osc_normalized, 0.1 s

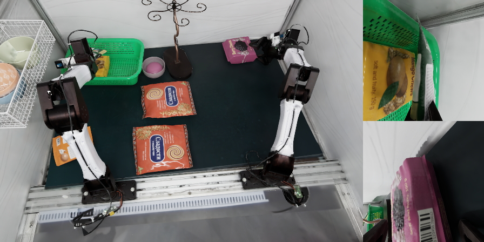R 642 -406 49, 67 56 -49, -14 -55 -82, 91. L 574 420 147, 79 37 -49, 53 0 85, 14. Camera -158 37 830, 47 -3 -88, -8 -100 -1

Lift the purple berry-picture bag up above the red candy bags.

[0.011, 0.054, -0.005, 0.000, 0.000, 0.000, -1.00, -0.004, 0.002, 0.005, -0.006, 0.002, 0.001, 1.00]
